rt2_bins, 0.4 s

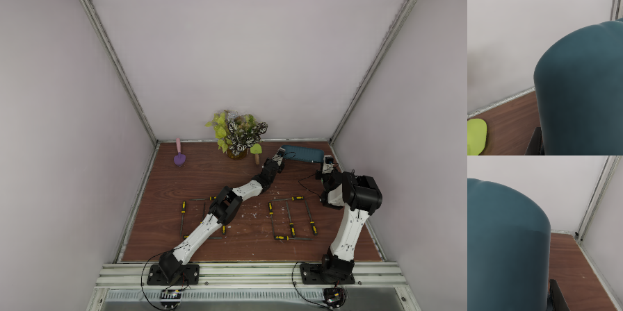R 507 -424 79, 99 -11 -10, -10 -98 15, 6. L 566 -193 76, 90 -43 -9, -44 -88 -18, 6. Camera -126 50 897, 65 1 -76, 0 -100 -2

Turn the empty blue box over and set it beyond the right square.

0 128 128 118 129 130 128 255 128 128 120 128 127 128 240
